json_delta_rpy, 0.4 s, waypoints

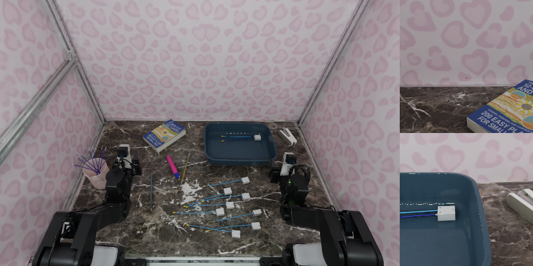R 366 -329 145, 99 -7 -14, -7 -100 2, 56. L 383 294 185, 100 3 -3, 3 -100 -5, 40. Camera -133 39 890, 66 -3 -75, -2 -100 3

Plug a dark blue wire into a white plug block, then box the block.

{"right": {"position": {"x": -41.4, "y": 18.1, "z": -1.0}, "rotation": {"roll": -8.7, "pitch": 14.5, "yaw": 25.5}, "grip": 0.62}, "left": {"position": {"x": -19.8, "y": 87.8, "z": 24.0}, "rotation": {"roll": -4.9, "pitch": 24.3, "yaw": 13.0}, "grip": 0.29}}
